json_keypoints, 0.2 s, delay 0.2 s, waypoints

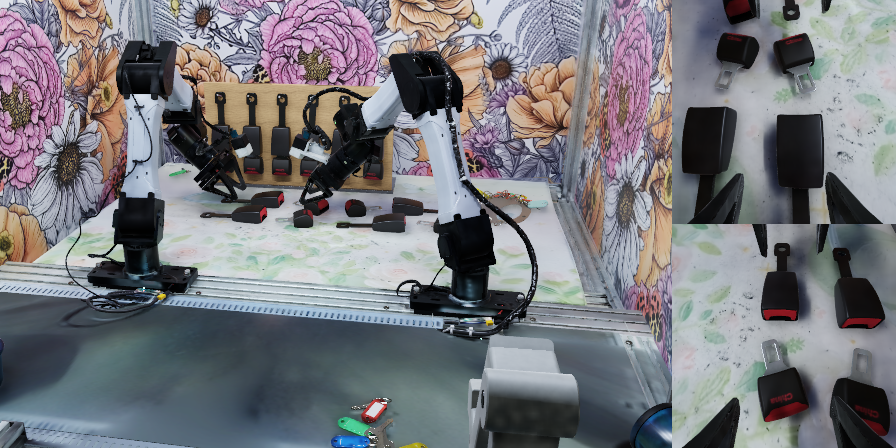R 344 53 75, 3 71 -70, 100 -4 0, 67. L 358 229 69, 2 -70 -72, -100 5 -8, 59. Camera -1079 -254 595, 91 16 -38, 17 -99 0
{"right": {"points": [341.0, -33.1, 158.5, 300.5, 54.2, 74.6, 387.6, 51.1, 74.6]}, "left": {"points": [355.8, 312.5, 155.3, 319.0, 230.8, 66.1, 397.7, 226.7, 72.5]}}

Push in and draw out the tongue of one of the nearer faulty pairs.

{"right": {"points": [342.2, -29.0, 157.4, 300.5, 57.2, 72.8, 388.7, 55.3, 73.4]}, "left": {"points": [350.6, 310.9, 154.4, 306.6, 228.1, 69.5, 386.7, 224.5, 69.3]}}
